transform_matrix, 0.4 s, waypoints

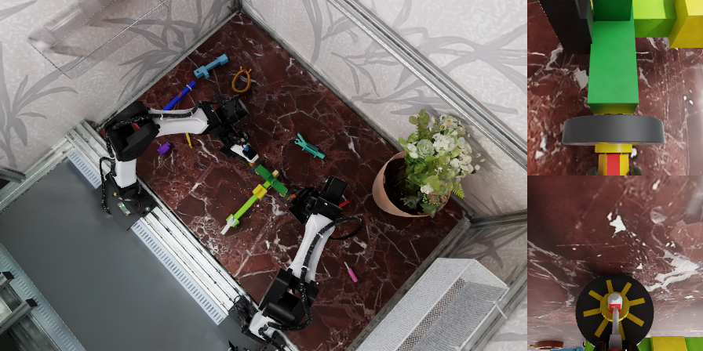R 362 -105 71, -3 51 -86, -100 -3 2, 11. L 353 96 35, 3 -74 -67, -100 -4 0, 17. Camera 179 -152 1166, 15 15 -98, 71 -70 0
right matrix: 0.018 -0.999 -0.034 0.362 -0.861 -0.033 0.508 -0.105 -0.509 0.020 -0.861 0.071; gripper: 0.011
left matrix: 0.029 -0.999 0.028 0.353 -0.673 -0.040 -0.738 0.096 0.739 0.002 -0.674 0.035; gripper: 0.017

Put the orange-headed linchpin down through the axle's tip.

right matrix: 0.028 -0.999 -0.027 0.362 -0.863 -0.038 0.504 -0.106 -0.505 0.009 -0.863 0.067; gripper: 0.000
left matrix: 0.030 -0.999 0.023 0.351 -0.678 -0.037 -0.734 0.095 0.734 0.006 -0.679 0.034; gripper: 0.000
